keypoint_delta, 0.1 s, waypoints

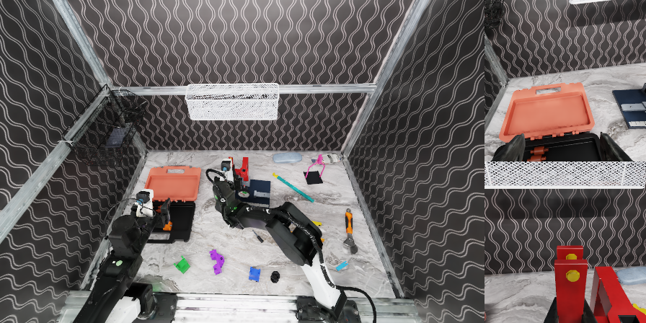R -62 658 543, 13 1 99, 99 -1 -13, 16. L -319 646 384, 8 20 98, 99 8 -10, 69. Camera 870, -2 75 66, 100 3 0

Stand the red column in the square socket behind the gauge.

R504526500516509498484507502 L498500500508500499499499502
